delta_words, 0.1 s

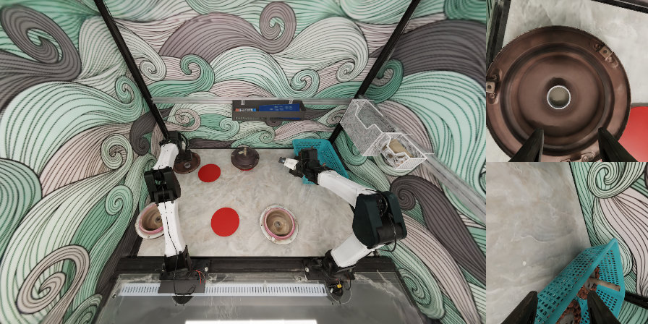R 289 642 529, -6 66 75, 33 -70 64, 46. L -360 708 616, -6 92 39, 98 -3 22, 56. Camera 795, 0 76 65, 100 0 0

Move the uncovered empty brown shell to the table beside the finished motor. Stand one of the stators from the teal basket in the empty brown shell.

R right 54 up 18 near 28 cw 17 tipleft 1 close 1 L left 16 down 3 away 4 tipaway 1 ccw 1 tipleft 2 open 1
